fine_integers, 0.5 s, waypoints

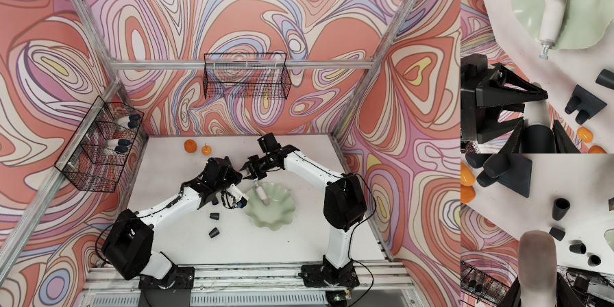R 371 7 155, 9 69 -71, -78 -39 -48, 33. L 339 32 177, 58 -56 -59, -16 64 -75, 31. Camera -119 65 896, 63 0 -78, -1 -100 -1
37053,664,15469,-21308,10858,3326,3264,33868,3171,17718,-5408,23679,-10268,3085

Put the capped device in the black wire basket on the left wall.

37155,668,15553,-21302,10805,3225,6028,34370,3188,18099,-5299,23519,-10280,0
